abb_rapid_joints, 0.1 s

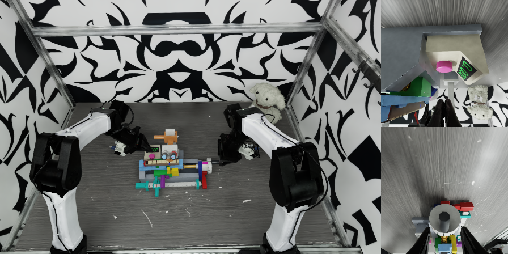R joints 14 105 83 -65 -16 104, 333 -171 113, -1 29 -96, -100 -2 1, 38. L joints -10 118 90 -51 39 -104, 393 118 99, -1 -64 -77, 100 -2 1, 0. Camera -130 -47 861, 64 -1 -77, -1 -100 0
T_ROB_R: MoveAbsJ [14.3,105.1,83.3,-65.0,-16.4,104.2], vmax, fine, tool0;
T_ROB_R: g_MoveTo 38.3;
T_ROB_L: MoveAbsJ [-10.2,117.7,90.2,-51.3,38.8,-104.4], vmax, fine, tool0;
T_ROB_L: g_MoveTo 0.0;

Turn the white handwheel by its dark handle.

T_ROB_R: MoveAbsJ [15.3,106.4,81.8,-62.1,-16.5,104.2], vmax, fine, tool0;
T_ROB_R: g_MoveTo 38.5;
